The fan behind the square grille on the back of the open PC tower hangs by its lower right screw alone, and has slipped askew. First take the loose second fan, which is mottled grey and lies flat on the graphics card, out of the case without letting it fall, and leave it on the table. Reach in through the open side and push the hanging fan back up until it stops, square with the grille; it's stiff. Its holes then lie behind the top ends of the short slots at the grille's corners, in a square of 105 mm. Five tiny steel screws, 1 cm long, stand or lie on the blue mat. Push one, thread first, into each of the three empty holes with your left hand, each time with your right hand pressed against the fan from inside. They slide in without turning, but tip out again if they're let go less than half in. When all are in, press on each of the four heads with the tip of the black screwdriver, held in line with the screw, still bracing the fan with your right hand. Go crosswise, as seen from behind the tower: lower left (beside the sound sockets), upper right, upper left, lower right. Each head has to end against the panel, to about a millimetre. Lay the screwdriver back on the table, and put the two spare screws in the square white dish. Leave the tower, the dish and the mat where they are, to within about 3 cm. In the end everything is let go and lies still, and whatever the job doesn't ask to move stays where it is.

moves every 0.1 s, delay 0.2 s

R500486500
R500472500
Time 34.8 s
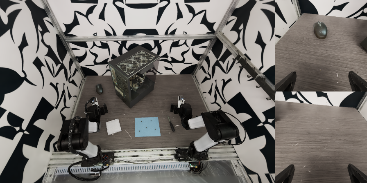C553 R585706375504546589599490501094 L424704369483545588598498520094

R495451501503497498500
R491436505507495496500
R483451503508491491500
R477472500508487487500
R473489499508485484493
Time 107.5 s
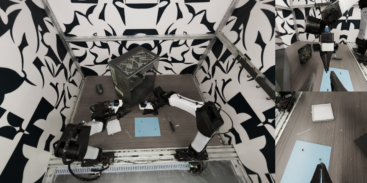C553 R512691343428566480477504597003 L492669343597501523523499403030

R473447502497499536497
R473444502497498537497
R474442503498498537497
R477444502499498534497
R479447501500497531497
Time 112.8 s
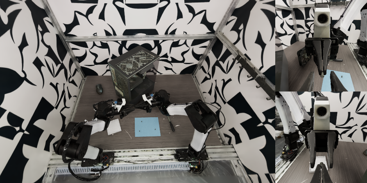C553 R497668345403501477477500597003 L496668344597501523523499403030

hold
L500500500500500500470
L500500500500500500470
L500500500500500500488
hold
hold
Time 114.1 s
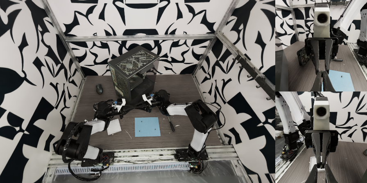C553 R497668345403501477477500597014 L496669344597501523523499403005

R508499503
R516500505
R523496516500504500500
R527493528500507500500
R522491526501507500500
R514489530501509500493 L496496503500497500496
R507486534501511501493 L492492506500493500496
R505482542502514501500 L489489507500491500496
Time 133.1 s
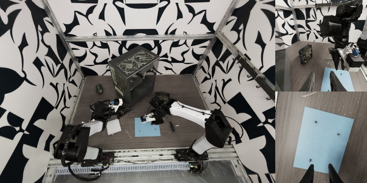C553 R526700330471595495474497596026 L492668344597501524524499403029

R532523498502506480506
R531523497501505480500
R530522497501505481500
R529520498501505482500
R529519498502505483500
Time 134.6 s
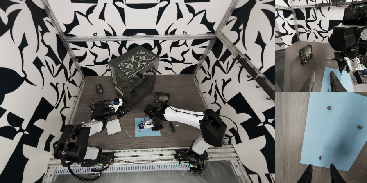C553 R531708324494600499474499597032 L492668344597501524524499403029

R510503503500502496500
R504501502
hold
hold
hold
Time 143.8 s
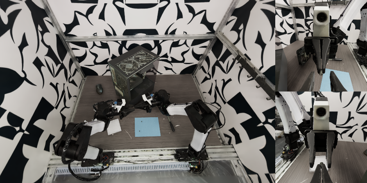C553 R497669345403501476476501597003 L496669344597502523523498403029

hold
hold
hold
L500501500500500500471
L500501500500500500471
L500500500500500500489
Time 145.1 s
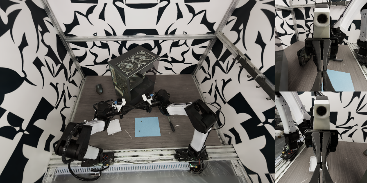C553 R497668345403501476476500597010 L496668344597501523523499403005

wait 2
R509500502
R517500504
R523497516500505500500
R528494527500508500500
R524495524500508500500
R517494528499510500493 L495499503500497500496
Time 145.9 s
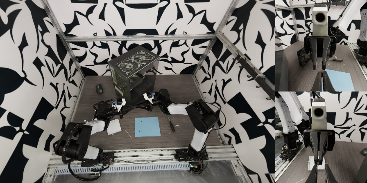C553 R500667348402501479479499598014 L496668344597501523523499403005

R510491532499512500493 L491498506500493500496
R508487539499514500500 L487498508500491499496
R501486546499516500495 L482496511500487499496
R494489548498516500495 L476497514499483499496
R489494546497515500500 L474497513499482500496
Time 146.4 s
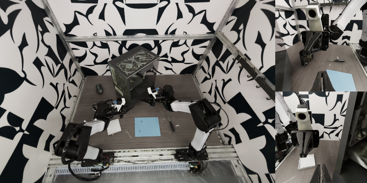C553 R505663360400500492492497600002 L495668346596501527527500404005

R480504539495512499500 L469498518498480500496
R473513531493508498500 L464500524497478500496
R473515522493505497500 L467503522496481499496
R478513515494503498500 L469503525496485499496
R486512512495503498500 L469500527497489500496
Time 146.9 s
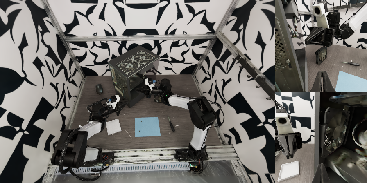C553 R498657374400499506506495600000 L485664354587499548548501413005

R489512512496503498500 L467498533498490500496
R491512510496502498500 L476498525498494500496
R494513507496501499500 L477498524498496499496
R497513506496501499500 L476499524498497499496
R499513505497501499500 L471497531499496499496
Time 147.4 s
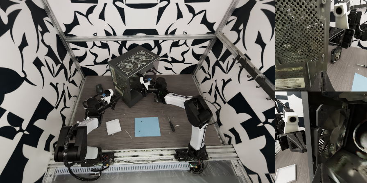C553 R493657376400500508508497600000 L473663365579500561561500421005

R499512504497501499500 L479497522
R499511504497501499500 L482497521499498500496
R499510504 L485497520
R499506502 L483497523499498500496
L484500521
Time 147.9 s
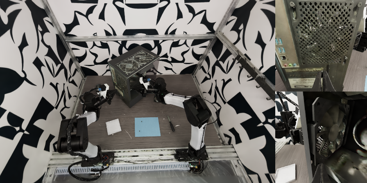C553 R492659377400501508508499600000 L465661376575500566566500425005

L488502513
L496503511
L501503508
L504503508
L504503508
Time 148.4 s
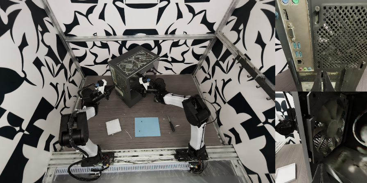C553 R492661378400501509509500600000 L461660383574500568568500426005

L506502507498499499496
L506502507
L505502508
L503502507
L500503506
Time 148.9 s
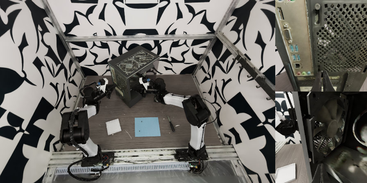C553 R492661378400501509509500600000 L463660385574500567567500426005

L499503503
L499503503
L499503502
L499503502
L499502502
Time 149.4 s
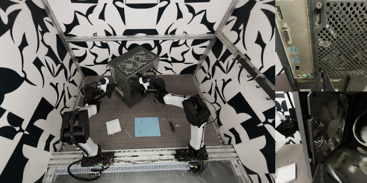C553 R492661378400501509509500600000 L464660387574500568568500426005

hold
hold
hold
hold
hold
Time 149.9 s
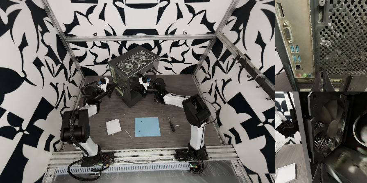C553 R492661378400501509509500600000 L464661387574500568568498427005

R498499499 L500501501
R495499499 L500501502
R492499498
R490499499 L501499501
R490499500 L501498501
R493501501 L501498501
R495504502 L502499501
R496505501 L502500501
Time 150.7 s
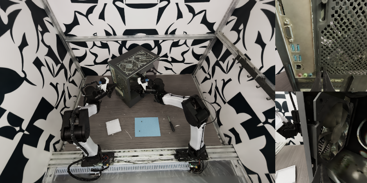C553 R489659376400500509509499600000 L463661388573501568568498427005

R497505501 L502500501
R497506501 L502500502
R497506501 L502500501
R497505501
R497506500
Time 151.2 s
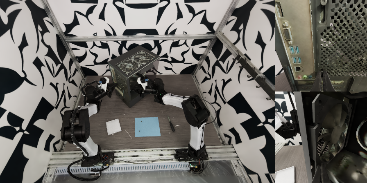C553 R489659377400500510510499600000 L464661388574500568568498427005

R498506500
R499506499 L500501501
R499506499 L501501501
R499505499 L501501501
R499504499 L502500501
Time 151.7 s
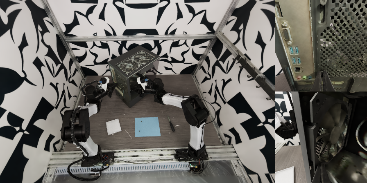C553 R489659377401500510510499599000 L464661388573500568568498427005

R500503499
R500501498 L501500501
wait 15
L500501502499498500496
L499502503498497500496
L498503504498497500496
L497504505497496500496
L497505505497496500496
L497505505497496500496
L499503503498497500496
L500500502500499500496
hold
hold
hold
hold
hold
hold
hold
hold
L498503504498497500496
L496505506497495500496
L495507507496494500496
L494508508495493500496
L493509509494492499496
L492510510494492499496
L496505506497496500496
L501500501500500500496
hold
hold
hold
hold
hold
hold
hold
hold
L498504504498497500496
L495507507496494500496
L493509508495493500496
L492511510493492500496
L491512511493491500496
L490514511492490500496
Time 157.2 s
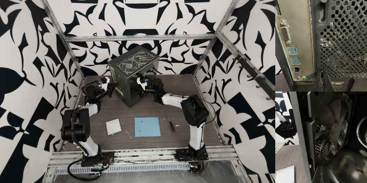C553 R488660377400501510510500600000 L465661389574501568568498427005

L496507505497495500496
L502500500501500500496
L502499499
L500499497
L499499497
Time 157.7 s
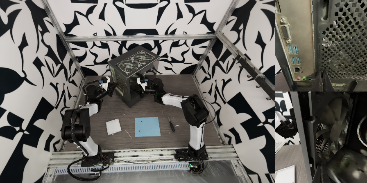C553 R489661377400502510510500600000 L465662390572502569569497428005

L499499497
L499499497
L499499497
L499499497
L499499497
L499500497
L500500497
L500500497
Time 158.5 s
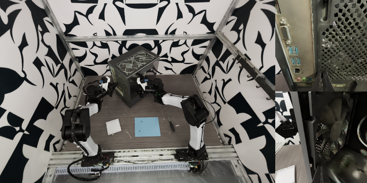C553 R489661377400502510510500600000 L465661390572501569569497428005

L501500497
L501500497
L501500498
L501500498
hold
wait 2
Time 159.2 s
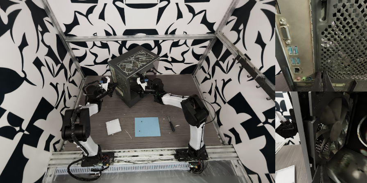C553 R489661377400502510510500600000 L465661390572501569569498428005

L500500500
L499500500500499500496
L499500501
hold
L499500502
L498500503
L501500504
L503500505
L502500505
L501500505
L501500505
L501500505
L501500505
L501500505
L501500505
L501500505
L500499505
L499499504
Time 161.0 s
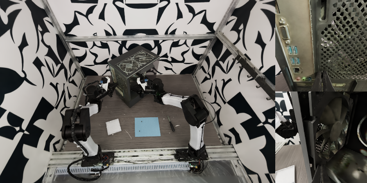C553 R489661377400502510510500600000 L465662390572501569569498428005

L498499503
L498499502
L498499502499499500516
L498499502499498500516
L499499502499499500513
hold
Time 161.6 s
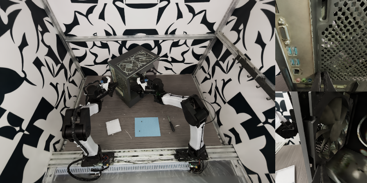C553 R489661377400502510510500600000 L465662391572501570570498428013

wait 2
L495500495
L490500489
L483500477
L478500465498500501500
R507499502 L482497454496500504506
R513499503 L493493449495502507506
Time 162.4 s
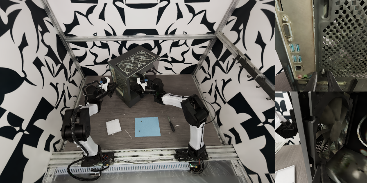C553 R489661377400502510510500600000 L463662388572501570570497428020

R517499503 L501496451494503509500
R531501499500499499500 L502506452491502509506
R543504496501497498500 L503516453486502509506
R552505496501497497500 L502521452484501509500
R556507501500499495514 L501520452484501509505
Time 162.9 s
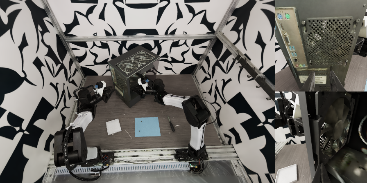C553 R491661374400502507507501600000 L461655372572508569569503428029

R558512503498501493505 L501521452484500509505
R557517499496501491500 L500521453484500508500
R545519501495502492500 L499520464487499507500
R539524502492506489506 L499516462487499507505
R536529503489511487506 L499512459487499509505
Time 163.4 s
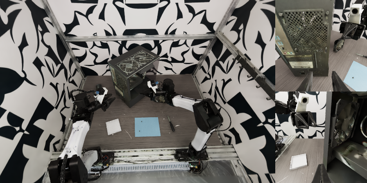C553 R507660367400506499499498600000 L463656356572523566567502426036

R536531503486513485506 L500507456488500509500
R539533506484518483506 L501504453489500510505
R540537508483521480505 L501509451487500510500
R541543507480524478505 L501512457487500508500
R542545506479525477500 L500512464488500507500
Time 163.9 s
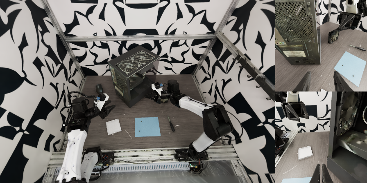C553 R515662362402518502503504600005 L463655342569536563567502426043

R543546506479526476505 L500513476491500504500
R545546505479526475500 L500511484493500503500
R546546504479526475505 L499509490495500502500
R547546502479526475500 L499506493497500501500
R548546501478526475505 L499504495
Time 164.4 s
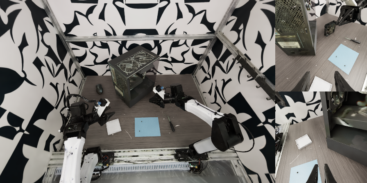C553 R523670358410540516525518595012 L464657333566546560567500426045

R548546499477526475500 L499503496
R548544497478526475505 L499502496
R548542496478526475500 L500501497
R548540495479526476505 L500501498
R548538493479526476500
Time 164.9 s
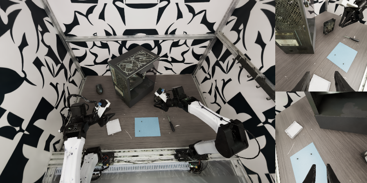C553 R534680355427564524550526583020 L464658331566547558567499425045

R547536492480525476505
R547534492480525475500
R547532492481525475505
R546530492481525475500
R546530492481525475505
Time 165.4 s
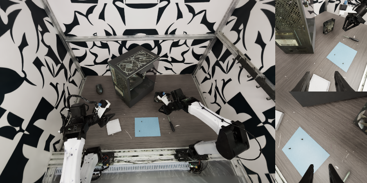C553 R544690350450584523573526564028 L464658331566547558566499425045

R547532492481524475500
R546531491481523476505
R544527491483521477500
R539523492485519480500
R532516495489515484500
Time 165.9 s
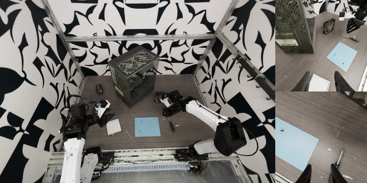C553 R554698346474596515589517543035 L464658331566547558567499425045

R530515496490513486500
R528513496490512486500
R528514496490512487500
R528514496490511487500
R526512496491510488500
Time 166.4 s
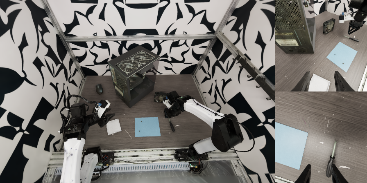C553 R559702344486599508594510531036 L464658331566547558567499425045

R526512496491510488500
R527512496491510488500
R525511496492509489500
R523509496492508490500
R522508498493507491500
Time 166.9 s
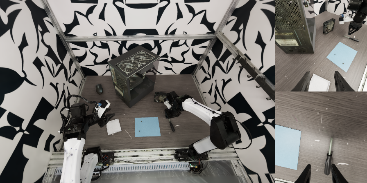C553 R561704343492600505596506526036 L464658331566547558567499425045

R521507498494506491500
R521508498494506492500
R520507498494506492500
R517506498495504493500
R513503499497503495500
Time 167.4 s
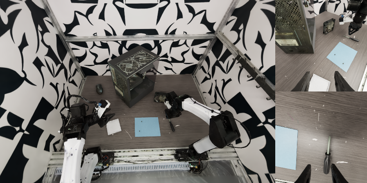C553 R562705342495600502597504523036 L464658331566547558567499425045

R508501499498502498500
R504500499
hold
hold
hold
